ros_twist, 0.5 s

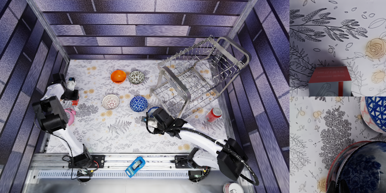R 203 -85 71, 34 37 -87, 93 -26 26, 8. L 400 448 19, 24 -1 -97, -1 -100 1, 33. Camera -86 -17 980, 46 -1 -89, 0 -100 1

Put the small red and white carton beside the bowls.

right_twist: {linear: {x: -0.008, y: 0.001, z: 0.029}, angular: {x: -0.01, y: 0.00, z: 0.01}}
right_gripper: {position: 0.022}
left_twist: {linear: {x: -0.003, y: -0.015, z: 0.099}, angular: {x: 0.00, y: 0.00, z: 0.00}}
left_gripper: {position: 0.031}
